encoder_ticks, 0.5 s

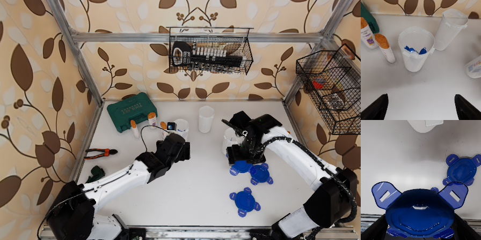R joints 28 91 83 -81 1 25, 246 -175 162, 1 1 -100, 6 -100 0, 87. L joints -44 78 51 -14 -22 -29, 325 84 168, 76 -22 -61, -16 -98 15, 88. Camera -119 61 887, 63 1 -78, 0 -100 -1
2365,3081,2992,1122,2054,2334,87,1545,2941,2634,1891,1801,1722,88

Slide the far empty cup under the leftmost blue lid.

2245,3006,2989,1033,2053,2381,82,1447,3128,2602,2325,1624,1791,94
